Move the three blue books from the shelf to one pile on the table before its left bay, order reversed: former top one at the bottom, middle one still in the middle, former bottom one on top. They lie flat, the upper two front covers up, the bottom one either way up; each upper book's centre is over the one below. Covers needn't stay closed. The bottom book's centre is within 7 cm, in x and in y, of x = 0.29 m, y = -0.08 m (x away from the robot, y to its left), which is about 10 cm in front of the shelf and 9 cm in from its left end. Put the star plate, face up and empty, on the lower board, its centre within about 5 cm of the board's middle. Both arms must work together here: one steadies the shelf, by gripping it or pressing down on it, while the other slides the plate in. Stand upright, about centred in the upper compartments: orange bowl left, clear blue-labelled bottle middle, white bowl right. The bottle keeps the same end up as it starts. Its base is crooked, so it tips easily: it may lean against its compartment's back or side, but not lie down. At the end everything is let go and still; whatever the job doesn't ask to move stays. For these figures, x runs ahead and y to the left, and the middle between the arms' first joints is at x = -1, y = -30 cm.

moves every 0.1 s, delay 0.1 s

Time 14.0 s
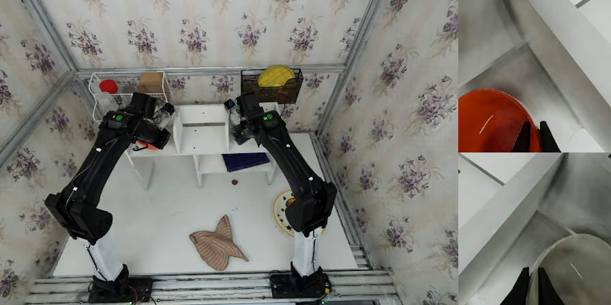C549 R510647404479573565581476553009 L442648396515581557586517452008

R504504504 L494487519514500503493
R502504502 L494490518513500503493
R501504501 L494493518512500503493
R501504500 L494496518510500503493
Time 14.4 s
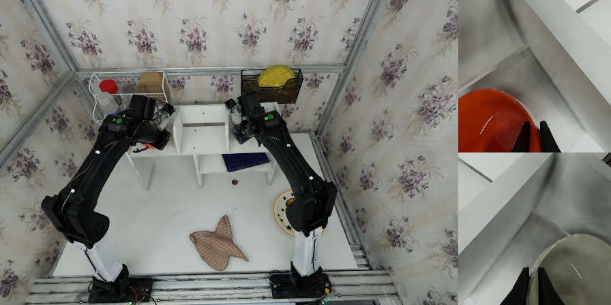C549 R511647405480572566581474553009 L442648397516578561586519453008

R500503500 L494496518509499504493
R500503500 L494496517508499504493
R500503500 L494496516507499504493
R500503499 L494496515507499503493
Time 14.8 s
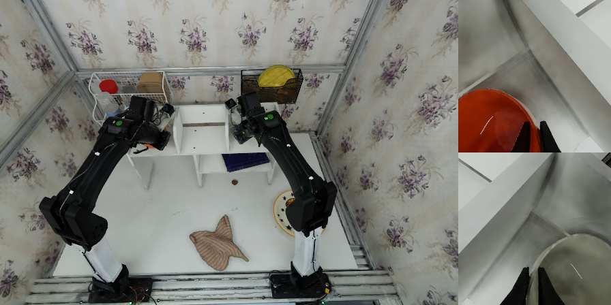C549 R511647406480572567581474553009 L442648398516576563586520453008

R500503499 L494496514507499503493
R500503499499500500524 L494496514506499503525
R500503499499500500524 L494496513506499503525
R500502499499500500518 L495495511505499503519
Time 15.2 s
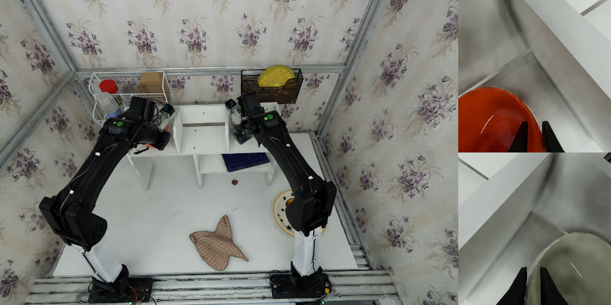C549 R511649406481573566581474553022 L442649399516576564586521453022

R499491498 L497491509506499502500
R499483499504500502500 L499488508506500501500
R499483499505500502500 L500489505505500501500
R499483499504500502500 L500491503503500500500
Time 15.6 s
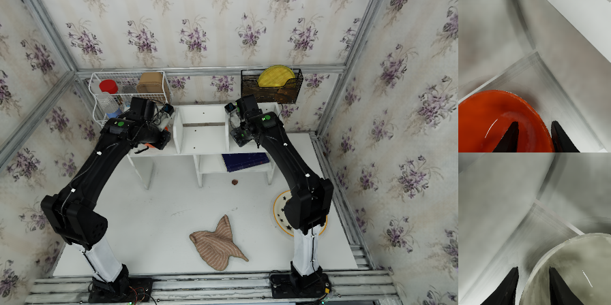C549 R511652406482576563580475554032 L441650401514574565586524454032

R499484499504500502500 L500493502
R499484499504500502500 L501494501
R500488498503500502500 L501495500
R500491499 L501498500
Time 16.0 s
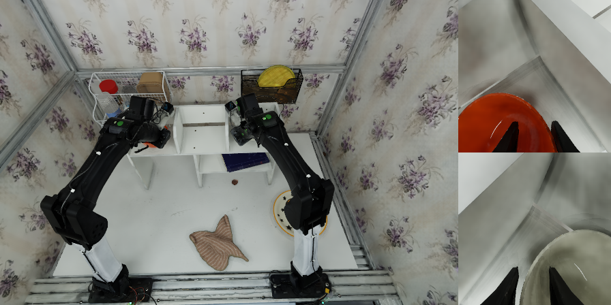C549 R511651406481575564581474553032 L441648402514573567586525455032

R500494500
R499498501
hold
L500502499
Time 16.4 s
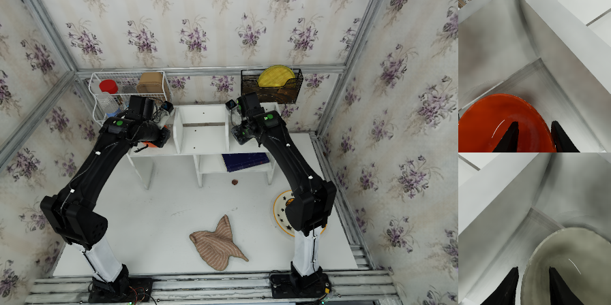C549 R511648405481573565581474552032 L441647402514573567586525455032

hold
hold
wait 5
R498486494 L502485494
R497470489 L504469489
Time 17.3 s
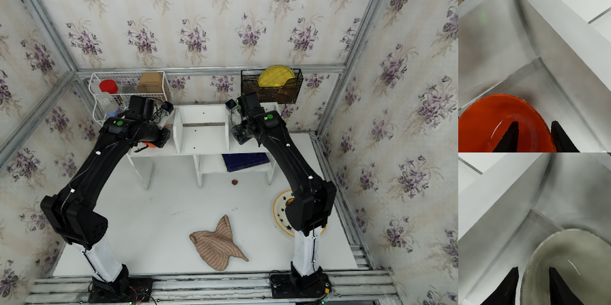C549 R511648405481573566581474552032 L441648402514573567586525455032

R497473478503498495500 L498464477504499497500
R496494468503497489500 L491471466506497493500
R496520465500497485500 L488486462505497493500
R497517469505496484500 L485482463510496490500
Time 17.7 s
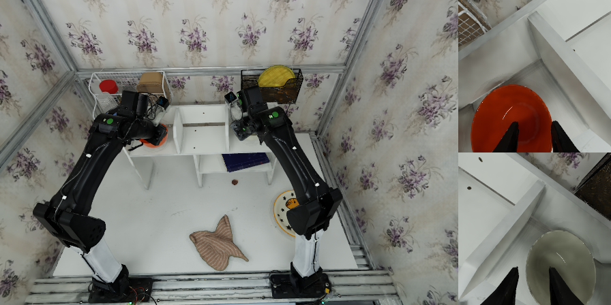C549 R510638399480569570580470552032 L439640396515571569586525456032

R500508475511496485500 L482478467515495487500
R502504478513497486500 L482480470515495486500
R500502478515496486500 L480479473517495485500
R499503479516496485500 L478478477518495484500
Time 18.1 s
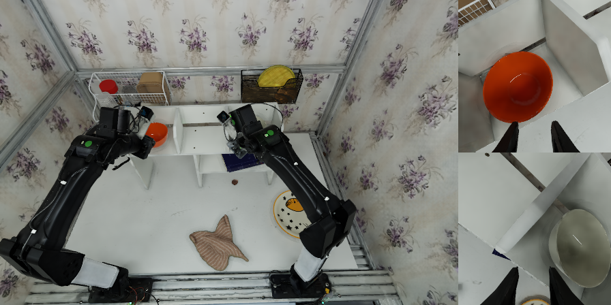C549 R509643388485567573572457554032 L432637383516564575591521463032

R499505480514497485500 L477483480516495485500
R499506483514497485500 L473484485516495487505
R500507486514497486500 L470486490517495488505
R501511486514497485500 L467490491516495489500
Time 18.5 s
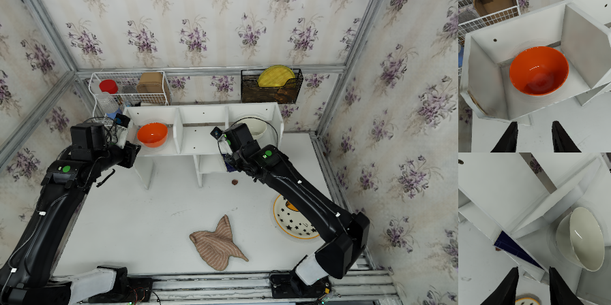C549 R508645380489559580563442552032 L421635376515552584595515474034

R501512488514497485500 L466491494516496491505
R500512491515497485500 L466490497516497492505
R500513492515497485500 L466491500516497493500
R500515495515498485508 L466492501516497493506
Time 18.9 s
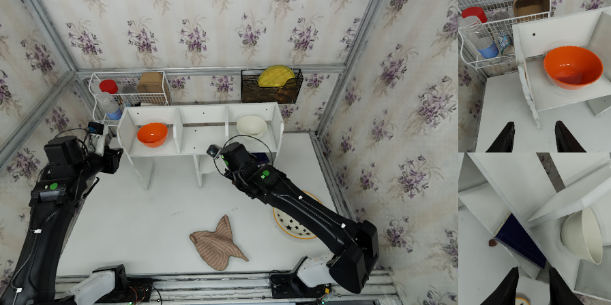C549 R507651374491551586552429548032 L406636374509541591599509486040

R500516498515497486508 L467491500516498494506
R500517500515497486505 L467490500517498495500
R500518503515497486506 L469489506517498495508
R498518504516497486505 L471491513517499496508
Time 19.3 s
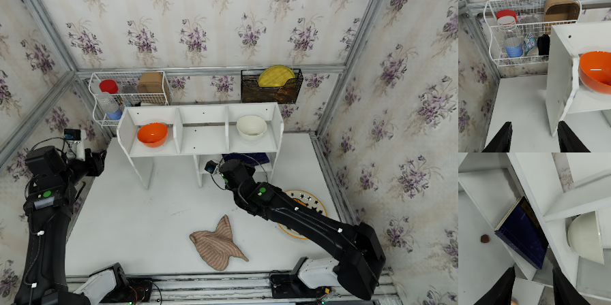C549 R507659372493542591539418541041 L391638374502532595600504497047

R497518505516496487500 L471491518516499496505
R497519506516496487505 L477496528514500497510
R496520507515496487505 L483497535513500498510
R495522508515496487500 L489496539513501499506
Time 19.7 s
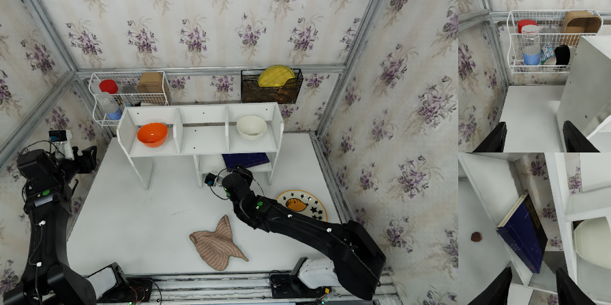C549 R507667373493531595526409532048 L379639380498522597600500502059

R495524507515496486506 L494495542511501500510
R496524507515496486506 L498493543510500501510
R497522506515496487500 L499489544510500502506
R498510505512498491500 L499481529511499503500
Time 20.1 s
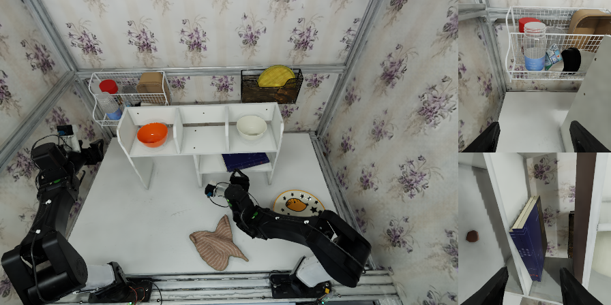C549 R506676375491523597513404524054 L377645392499520598600497501071

R499506504511498493500 L498480529511499503510
R499505503511498494500 L498482532510499502509
R500514502509498492500 L499485540509500502505
R501516501506498492500 L500489531508499501500
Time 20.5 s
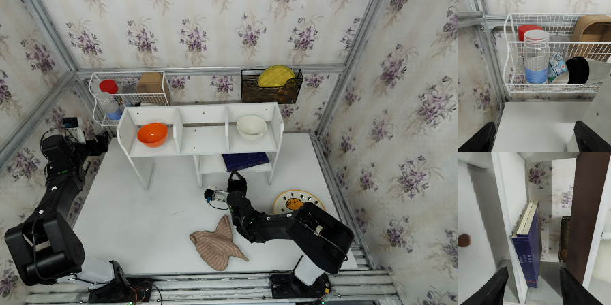C549 R505680376489512599505401512054 L376644405499515599600499501080

R501509500505498494505 L500490524507499501510
R501504500505498496505 L501487520508499501510
R502507500503499496500 L501485521508500501506
R503512500502499495500 L501487519507500501500
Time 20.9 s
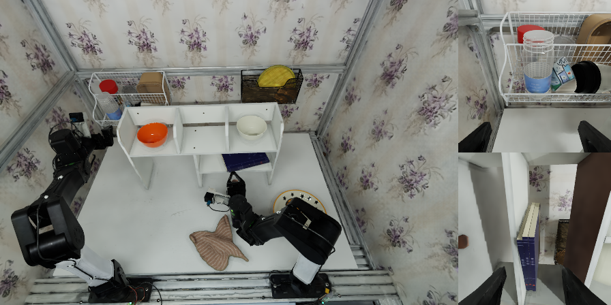C549 R504682376488507599501400507059 L375646412498513599600499502088

R504513500501500495500 L501488516506500500500
R504513500500500495500 L502488513506500500500
R504512499500500495500 L503488511505500500500
R504512499499500495500 L503489510505500500500
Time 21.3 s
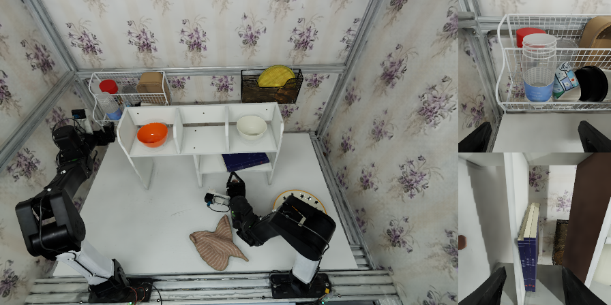C549 R504682377487504599500400504059 L375646418498511599600499502088

R504514499499500495500 L503490511505500500500
R504515499499500495500 L502491511505500500500
R504515499498500495500 L503491508504501500500
R504514499498500495500 L503490504504501500500
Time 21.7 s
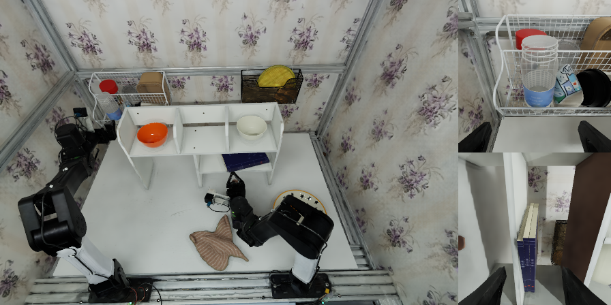C549 R504683377487503599499400503059 L375646421498510599600499502088

R504512499498500496500 L503489502504501501500
R504512499498500496500 L503489502504500501500
R504512499498500496500 L503490502504500501500
R504510499498500496500 L503490502504500501500
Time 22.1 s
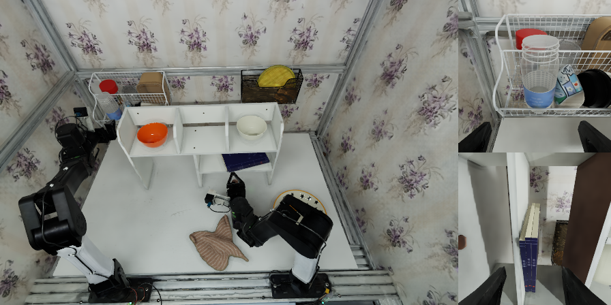C549 R504684377487504599498400504059 L375646421498510599600499502088

R502507500 L503490501504501500500
R501503500 L502493501
L501496500
hold
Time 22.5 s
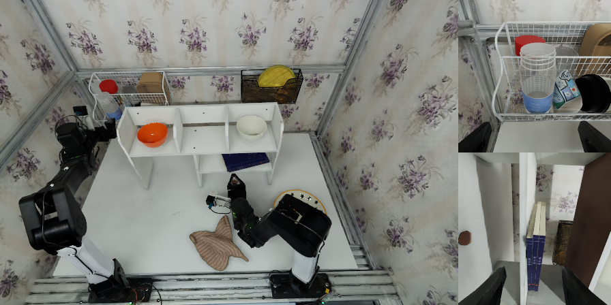C549 R505686377487505599496400505059 L375644422499507600600500502088

hold
hold
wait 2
R497501509501502501500 L502498514
R493501519501503501500 L504495528
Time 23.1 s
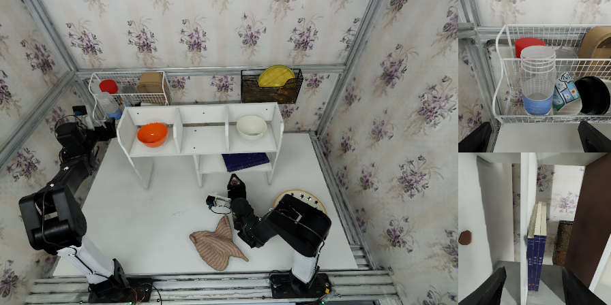C549 R505686377487506599495400505059 L375643422498506600600499502088

R491499525502504502500 L505494538
R490492524503503503500 L504500535497499500500
R493491516503502503500 L500507523495498499500
R494492513502501503500 L497511518495498499500
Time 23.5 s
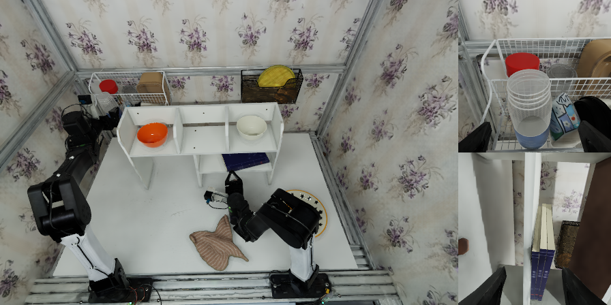C549 R503688383490506599496400505059 L378638433500502600600500500088

R495493511502501502500 L496511517495498499500
R494492512502501502500 L497511517496499499500
R495493509 L499511513496499499500
R496495506 L500511510496500499500
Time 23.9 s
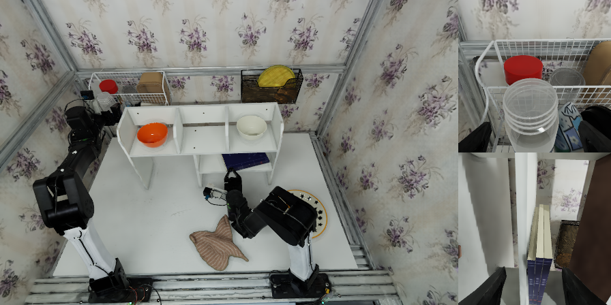C549 R503687386492504600497400504059 L377638439499503600600500501088

R497496504 L499510509496500499500
R497497503 L499509510496500499500
R497496503 L499510510496499499500
R497496503 L499511510496500499500
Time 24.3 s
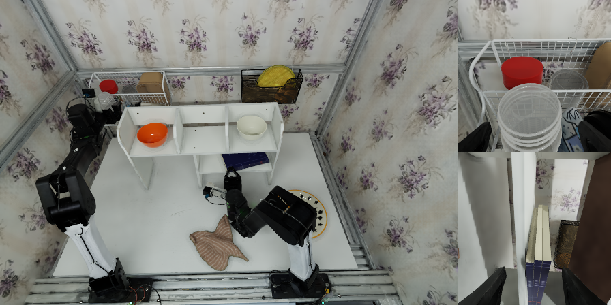C549 R502687386492504600497400504059 L377638442499503600600500501088

R497497503 L499511510496500499500
R498498502 L499511507496500499500
L499511504496499499500
L500511501496500499500
